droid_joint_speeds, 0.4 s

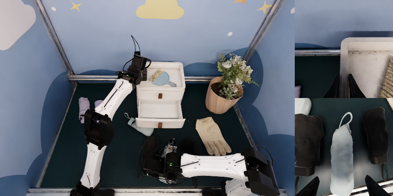R joints 79 94 64 -61 27 91, 130 -49 103, 45 -10 -89, -20 -98 1, 80. L joints -24 127 129 -38 -19 -13, 582 106 272, 83 -1 -55, -2 -100 0, 15. Camera -116 64 885, 64 -1 -77, 0 -100 1

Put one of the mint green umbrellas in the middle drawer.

[-0.09, 0.07, -0.15, 0.27, 0.00, -0.11, 0.12, 0.00, 0.00, -0.01, 0.01, 0.00, 0.00, 1.00]
